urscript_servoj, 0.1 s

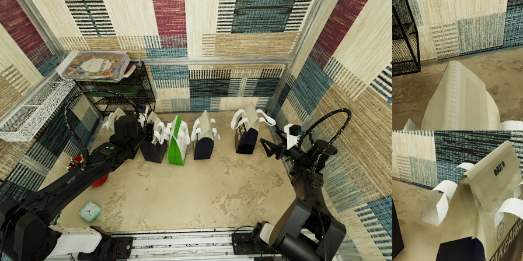R joints -38 75 43 17 -68 -13, 354 -386 246, 86 49 -12, 49 -87 -2, 91. L joints -26 83 66 -6 -14 -1, 433 143 261, 90 -16 -39, -21 -97 -9, 36. Camera -46 -61 794, 63 -1 -78, -3 -100 -1
servoj([-0.6619, 1.3112, 0.7527, 0.2988, -1.1839, -0.2299]) # right
rq_move(0) # right
servoj([-0.4511, 1.4527, 1.1542, -0.1082, -0.2504, -0.0106]) # left
rq_move(153) # left

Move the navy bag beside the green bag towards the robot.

servoj([-0.4951, 1.3784, 1.2329, -0.2669, -0.3371, -0.0547]) # left
rq_move(167) # left
